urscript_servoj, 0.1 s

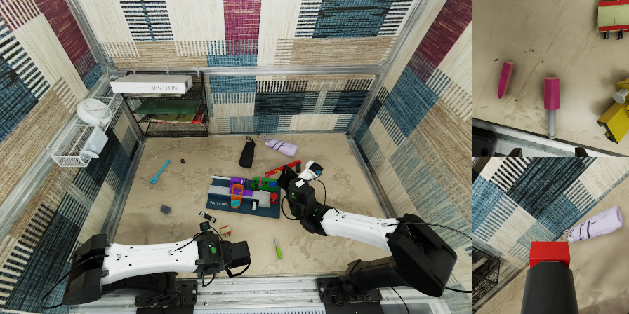R joints 41 81 36 33 40 54, 368 -128 201, 98 0 -18, -13 -70 -71, 16. L joints -79 69 45 -67 -16 -94, 81 148 90, 25 7 -97, 27 -96 0, 37. Camera -109 69 863, 63 0 -78, -2 -100 -1
servoj([0.7159, 1.4157, 0.6215, 0.5745, 0.7014, 0.9494]) # right
rq_move(210) # right
servoj([-1.3725, 1.1986, 0.7902, -1.1746, -0.2786, -1.6374]) # left
rq_move(150) # left

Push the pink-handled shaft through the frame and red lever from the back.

rq_move(225) # right
servoj([-1.3444, 1.2056, 0.7711, -1.1242, -0.2757, -1.5918]) # left
rq_move(149) # left
